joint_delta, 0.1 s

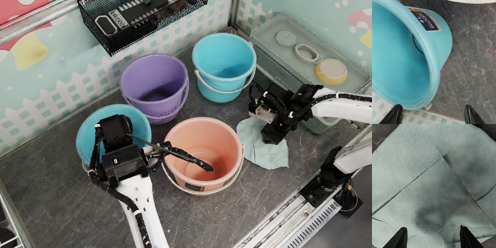R joints 13 75 45 -51 -1 2, 226 -254 55, 16 4 -99, 20 -98 0, 50. L joints -17 90 96 -71 -2 87, 348 211 235, 42 -8 -91, -89 19 -42, 56. Camera 7 286 962, 41 -32 -86, -62 -79 0

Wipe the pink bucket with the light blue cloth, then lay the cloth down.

R499491521470501499500 L500500480520499500501
